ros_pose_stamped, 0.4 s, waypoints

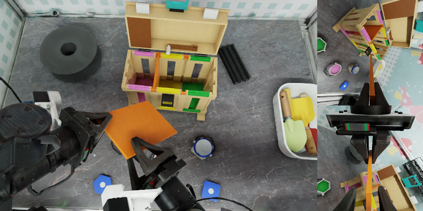R 182 52 296, 74 66 -13, 49 -39 78, 36. L 238 115 299, 59 -49 -64, 49 -41 77, 6. Camera 122 1 729, 33 2 -94, 3 -100 -1
right_pose: {position: {x: 0.1816, y: 0.0519, z: 0.2964}, orientation: {x: 0.515, y: 0.549, z: 0.656, w: 0.058}}
right_gripper: {position: 0.0356}
left_pose: {position: {x: 0.2377, y: 0.1152, z: 0.2986}, orientation: {x: 0.820, y: 0.384, z: 0.183, w: 0.382}}
left_gripper: {position: 0.0059}

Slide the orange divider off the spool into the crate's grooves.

right_pose: {position: {x: 0.1948, y: 0.0629, z: 0.3003}, orientation: {x: 0.514, y: 0.540, z: 0.664, w: 0.054}}
right_gripper: {position: 0.0363}
left_pose: {position: {x: 0.2378, y: 0.1150, z: 0.2979}, orientation: {x: 0.820, y: 0.387, z: 0.182, w: 0.379}}
left_gripper: {position: 0.0000}
